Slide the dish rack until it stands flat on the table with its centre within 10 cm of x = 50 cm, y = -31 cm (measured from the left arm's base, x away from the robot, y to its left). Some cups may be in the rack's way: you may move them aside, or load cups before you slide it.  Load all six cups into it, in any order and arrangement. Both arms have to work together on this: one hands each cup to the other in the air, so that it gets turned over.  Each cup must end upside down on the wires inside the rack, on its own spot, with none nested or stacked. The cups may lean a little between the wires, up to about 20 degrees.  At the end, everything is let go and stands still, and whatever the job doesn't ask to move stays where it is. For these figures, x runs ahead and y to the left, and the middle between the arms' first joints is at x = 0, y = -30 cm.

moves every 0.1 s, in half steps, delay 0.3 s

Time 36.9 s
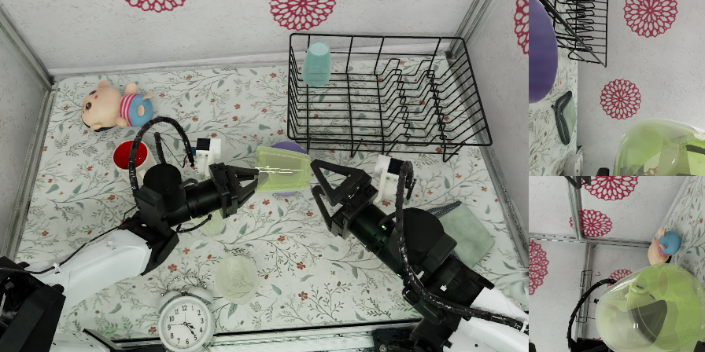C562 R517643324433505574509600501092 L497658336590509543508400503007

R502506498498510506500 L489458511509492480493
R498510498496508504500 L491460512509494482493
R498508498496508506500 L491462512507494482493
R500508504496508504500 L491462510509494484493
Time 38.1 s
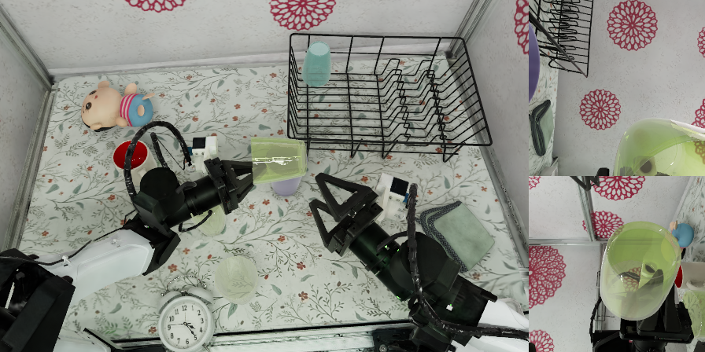C562 R518641319435499576499600500092 L496655339588500547497400506007

L498490498
L498494498
hold
hold
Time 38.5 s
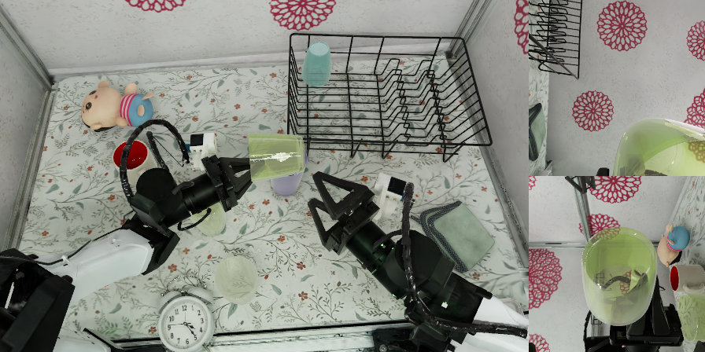C562 R517643320436501577500600499092 L496652339588497548495400502007

hold
R490496527
R481490555
R472484572
R471466548504492504500
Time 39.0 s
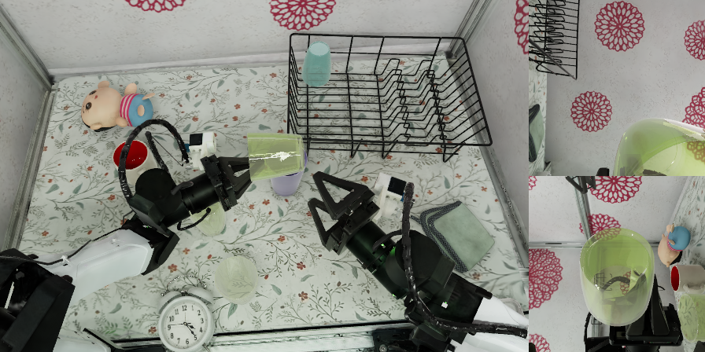C562 R518643321437501577500600499092 L496652339588496548495400502007

R464450532509490511500
R463448522513490513500
R460456528511492511500
R466464528510494509500
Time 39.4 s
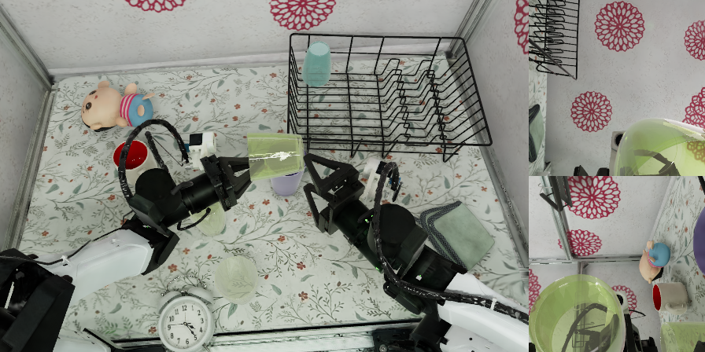C562 R515648332439509579505600493092 L495652339588496548495400502007

R473466522508494506500
R477468517508494506500 L506496496
R479470515508494504500 L506494496
R479474515508496504500 L504494496
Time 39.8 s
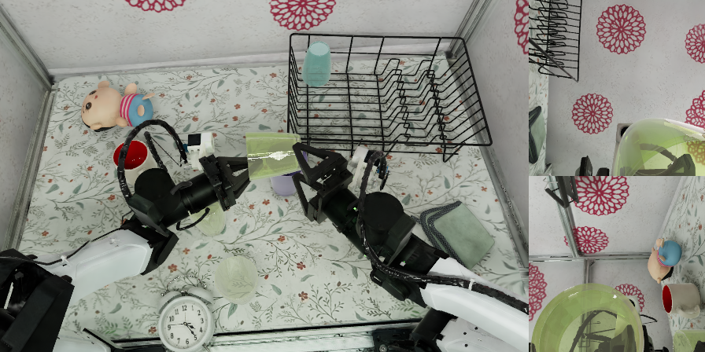C562 R510647337438506578503600495093 L495653340587497549495400503007

R481474513506496504500 L504494498
R481476515506496504500 L502494500
R483476511506496502500 L502494500
R488476507504496502500 L500494502
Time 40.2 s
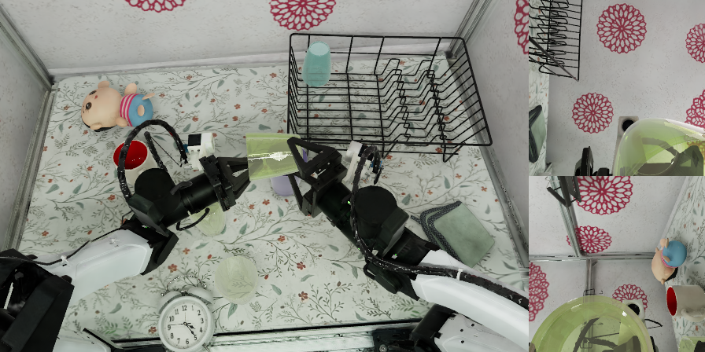C562 R508647339438505578502600496093 L495653339588497548495400503007

R490476503504496502500 L500494502
R492478502504496502500 L500494502
R492478502 L502494502
R492478502 L502494502
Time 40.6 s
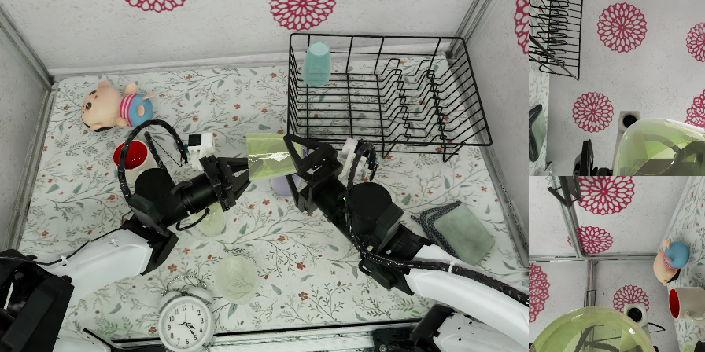C562 R507647340438504578502600496093 L495653339588497548495400503007

R494482502 L500494502
R496492502 L500496504
L500496504
L500496502
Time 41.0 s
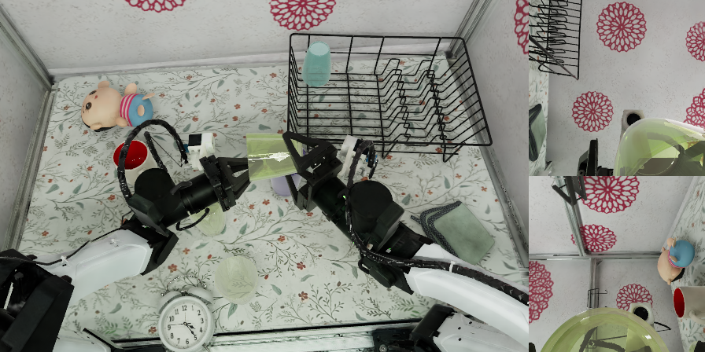C562 R506644340437502577500600498093 L495652339588497548495400503007

hold
hold
hold
R500500500500500500460
